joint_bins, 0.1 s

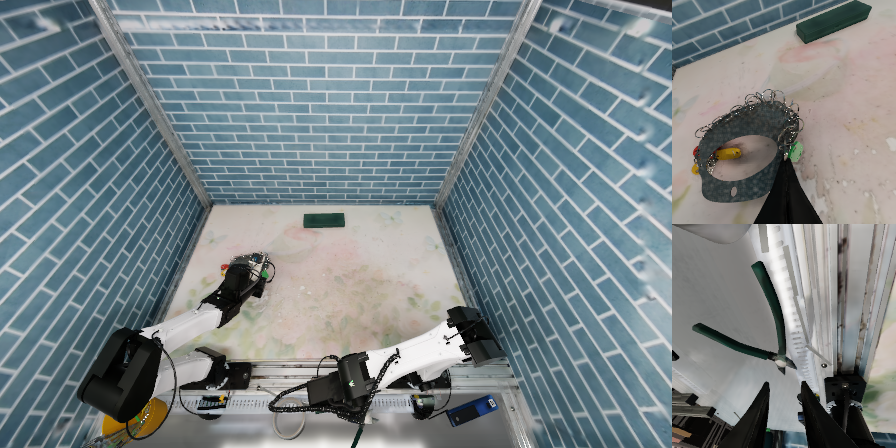R joints 104 79 54 -67 -10 28, -78 -108 93, -16 -8 -98, 96 -26 -14, 32. L joints -19 69 21 8 -9 6, 310 223 80, 78 -10 -62, -27 -95 -18, 1. Camera -131 -50 894, 65 -1 -76, -1 -100 1

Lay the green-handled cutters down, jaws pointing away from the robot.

131 129 125 132 129 132 86 125 135 125 138 125 127 0
